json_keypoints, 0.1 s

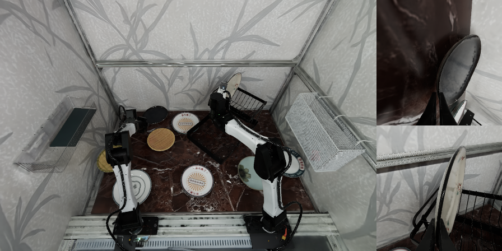R 579 -122 305, 95 -31 -9, -32 -94 -9, 6. L 602 344 27, 68 -25 -68, 65 -21 73, 4. Camera -120 65 883, 64 0 -77, -1 -100 0
{"right": {"points": [465.1, -85.1, 316.3, 582.8, -110.2, 306.5, 574.6, -134.4, 304.2]}, "left": {"points": [520.3, 374.3, 108.8, 610.3, 341.8, 35.5, 594.6, 346.8, 17.9]}}

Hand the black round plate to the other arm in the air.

{"right": {"points": [468.0, -83.2, 308.7, 584.8, -109.9, 296.1, 578.6, -128.9, 294.7]}, "left": {"points": [522.8, 372.2, 108.8, 612.9, 339.2, 36.0, 600.3, 343.6, 21.2]}}
